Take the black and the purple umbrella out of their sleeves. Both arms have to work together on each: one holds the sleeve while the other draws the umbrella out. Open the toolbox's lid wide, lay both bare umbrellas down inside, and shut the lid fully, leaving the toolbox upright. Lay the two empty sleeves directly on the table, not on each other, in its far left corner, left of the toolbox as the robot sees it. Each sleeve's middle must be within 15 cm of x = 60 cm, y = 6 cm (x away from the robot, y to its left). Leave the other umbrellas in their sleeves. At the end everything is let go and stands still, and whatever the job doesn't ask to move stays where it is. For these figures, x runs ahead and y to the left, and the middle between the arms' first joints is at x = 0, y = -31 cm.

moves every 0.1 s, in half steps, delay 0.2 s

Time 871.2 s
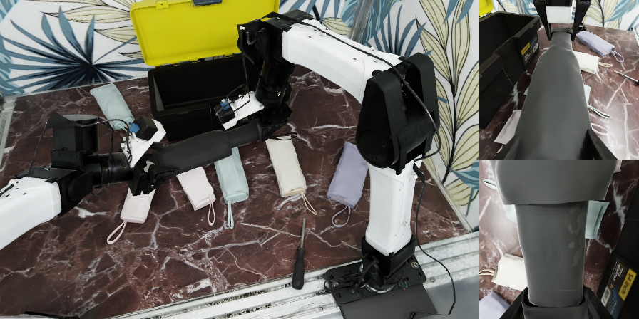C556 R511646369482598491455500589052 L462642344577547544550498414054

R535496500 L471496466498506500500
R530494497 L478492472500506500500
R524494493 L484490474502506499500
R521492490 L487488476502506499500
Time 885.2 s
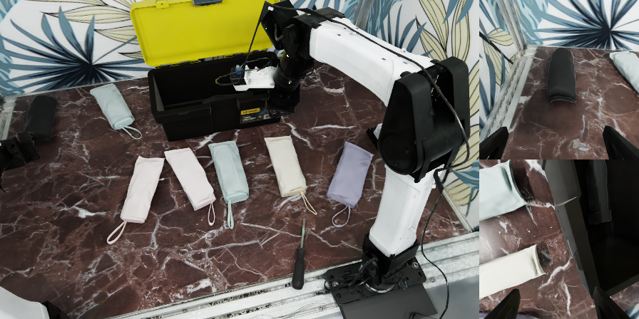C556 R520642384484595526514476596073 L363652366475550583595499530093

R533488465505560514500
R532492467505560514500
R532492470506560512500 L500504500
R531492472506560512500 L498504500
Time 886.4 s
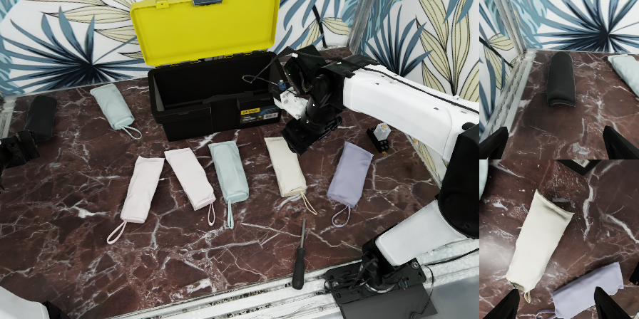C556 R537649363498597526582486556073 L363651366475549584596499529093

R535500473504560509500
R535500473504560509500
R538504468502560509500
R541506466501560506500
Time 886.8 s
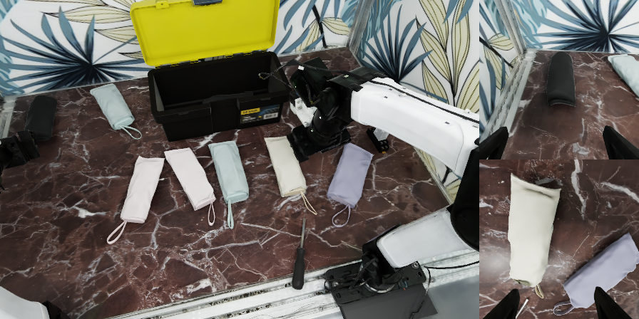C556 R542652357501597524595491530073 L363651366475549584596499529093

R543506467501562506500
R543506465499562506500
R546508463499562506500
R545506465501560506500
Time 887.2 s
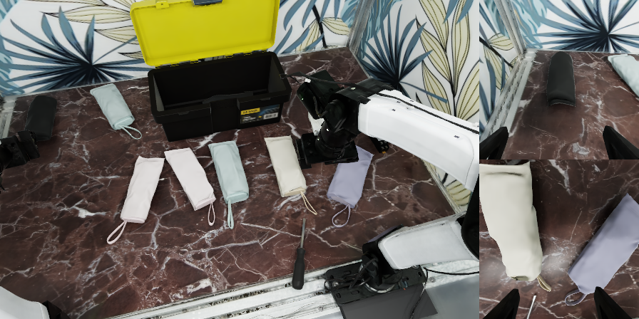C556 R547655351505598520600495504073 L363652366475549584596499529093

R535502475501544504500
R530500478501540504500
R525500481501534502500
R525502479501532502500
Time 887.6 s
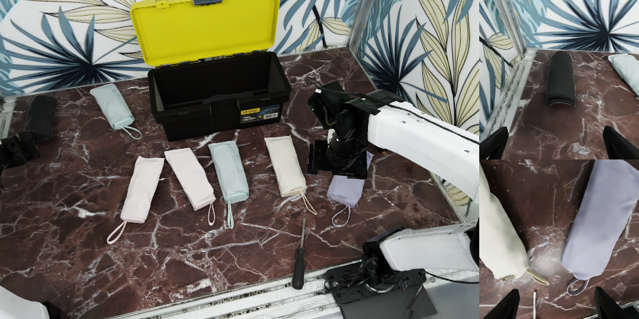C556 R552657347507598517598496482073 L363652366475549584596499529093

R521500480501528502500
R517496488503522503500
R515496489501520502500
R515498487501520502500
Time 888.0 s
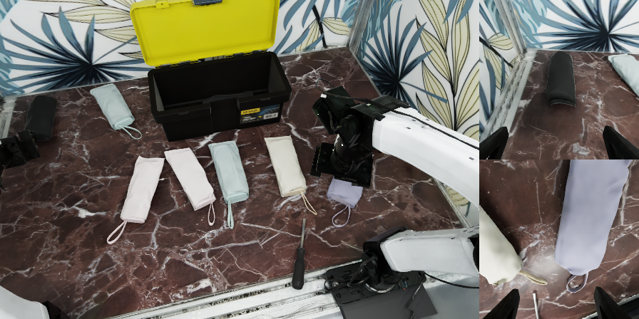C556 R554659344507598516596497471073 L363652366475549584596499529093

R516500485501520502500
R516500483501520502500
R513496489501516502500
R510494494501512502500
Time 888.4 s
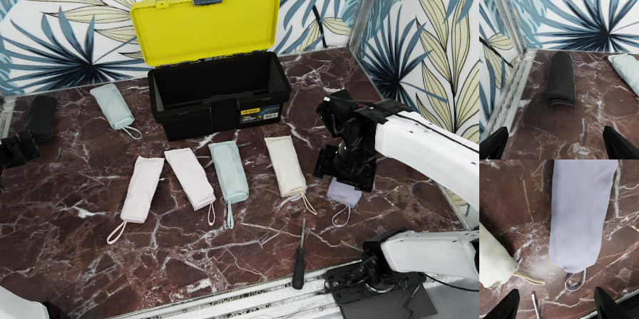C556 R556660342508599514593498464073 L363652366475549584596499529093

R505492495501508502500
R505494497501506502500
R505492497
R505492497
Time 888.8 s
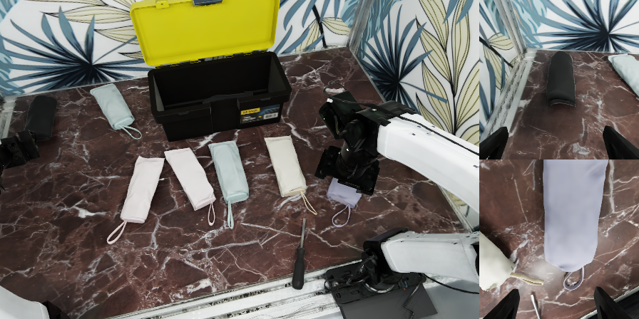C556 R556660342508599514592498461073 L363652366475549584596499529093

R503494497
R500496498
hold
hold
